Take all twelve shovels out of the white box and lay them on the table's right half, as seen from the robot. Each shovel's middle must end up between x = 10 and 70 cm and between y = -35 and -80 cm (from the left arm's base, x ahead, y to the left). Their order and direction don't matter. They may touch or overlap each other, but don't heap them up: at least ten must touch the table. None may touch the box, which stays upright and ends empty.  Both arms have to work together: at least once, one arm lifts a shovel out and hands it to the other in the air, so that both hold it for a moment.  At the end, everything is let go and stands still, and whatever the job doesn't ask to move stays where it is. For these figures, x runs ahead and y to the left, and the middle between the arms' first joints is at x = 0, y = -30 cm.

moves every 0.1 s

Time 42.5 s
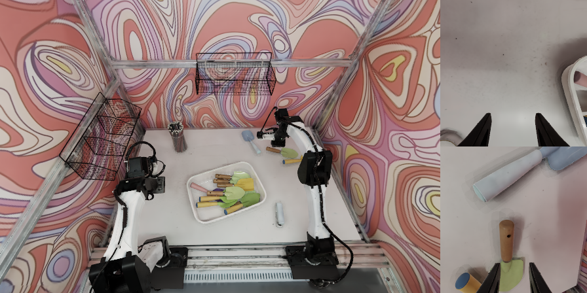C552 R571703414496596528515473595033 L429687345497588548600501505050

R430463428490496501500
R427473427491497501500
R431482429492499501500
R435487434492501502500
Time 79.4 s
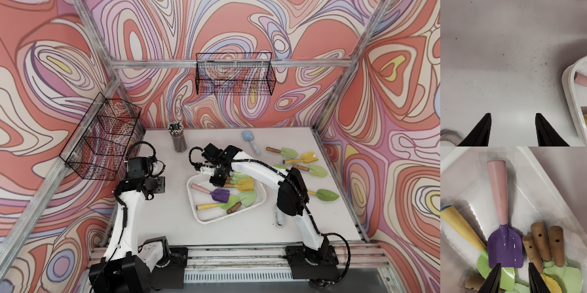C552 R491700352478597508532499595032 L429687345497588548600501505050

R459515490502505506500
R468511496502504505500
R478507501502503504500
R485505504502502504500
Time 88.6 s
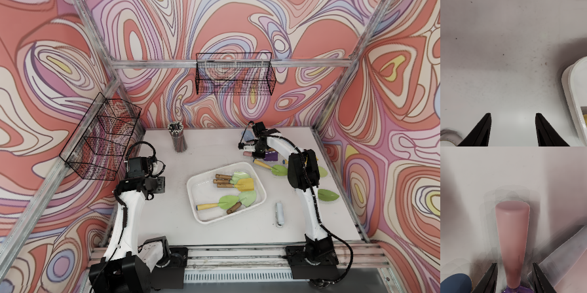C552 R548719408492596527518475595039 L429687345497588548600501505050

R499457496499498500500
R498438493498497501500
R488428476496494500500
R478428457492491500500
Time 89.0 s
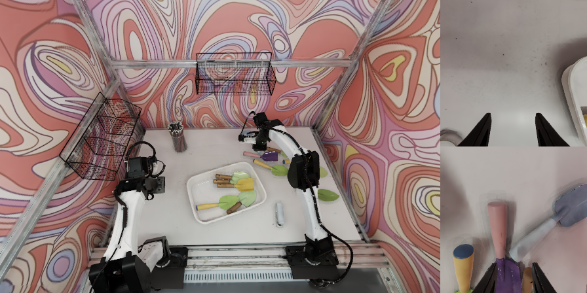C552 R547703410490595529515472595039 L429687345497588548600501505050

R463454431488489499500
R452469417487488499500
R447485411488489500500
R447493416490491501500
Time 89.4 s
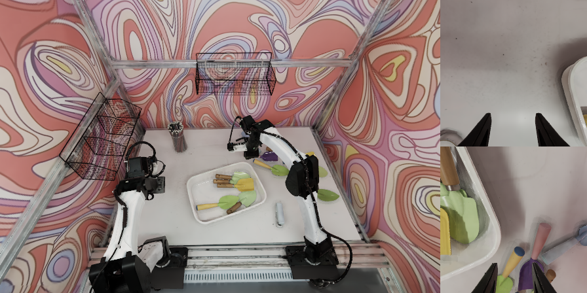C552 R530696386490598516499483599039 L429687345497588548600501505050

R449499423492494502500
R449500429493495503500
R449499435494496504500
R449497437495496505500
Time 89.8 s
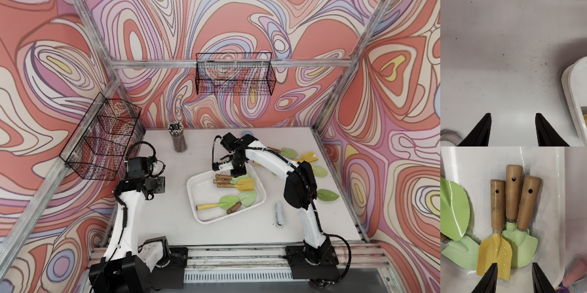C552 R513700363491599507487492599039 L429687345497588548600501505050

R454496440495497505500
R457495442495498504500
R461494447494498504500
R463495451494498503500
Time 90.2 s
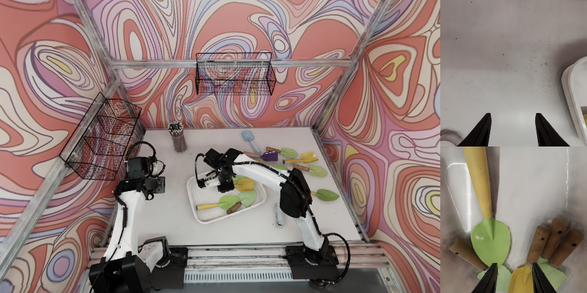C552 R498701344489599503479495598039 L429687345497588548600501505050

R468505459494499503500
R470515466495500502500
R478530476494501500500
R484539484495501500500
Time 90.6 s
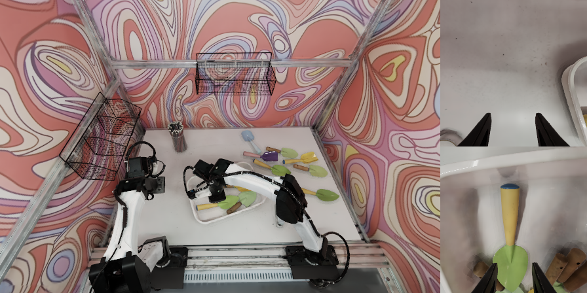C552 R489705334487599500476497597039 L429687345497588548600501505050

R491541490495502499500
R494538494496502500500
R493531496497502501500
R493527496498502501500
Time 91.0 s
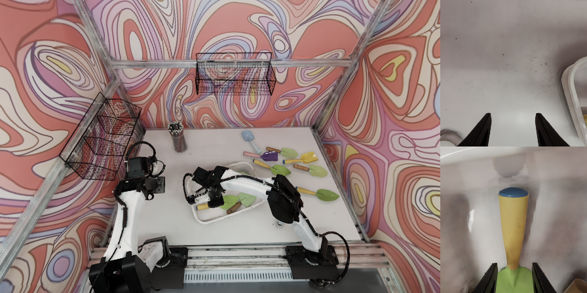C552 R488715333488599499476498597039 L429687345497588548600501505050

R494521495497502501500
R495518495497501501500
R498513495497501500500
R499510494497501499500
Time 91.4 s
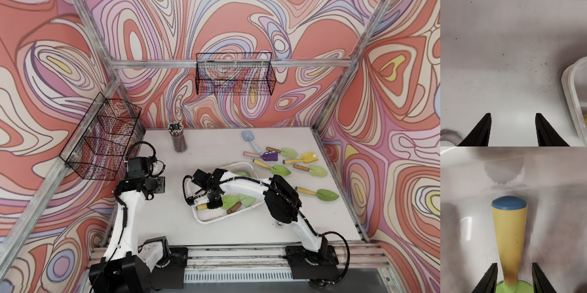C552 R486718334486599500477497597039 L429687345497588548600501505050

R500509494497501499500
R501508494496501499500
R502508494496501499500
R503508494496501498500
